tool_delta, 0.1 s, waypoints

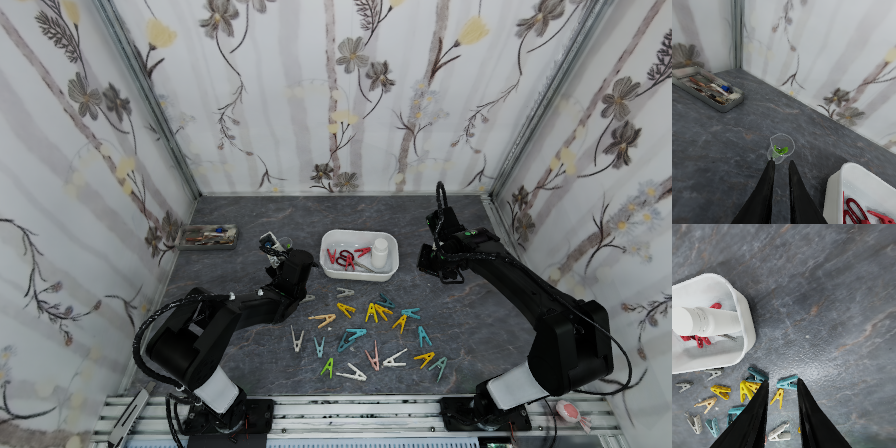R 256 753 460, -7 94 33, 94 17 -28, 29. L -156 759 525, -31 31 90, 86 -32 40, 15. Camera 891, 0 77 64, 100 0 0

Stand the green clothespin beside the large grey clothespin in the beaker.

done
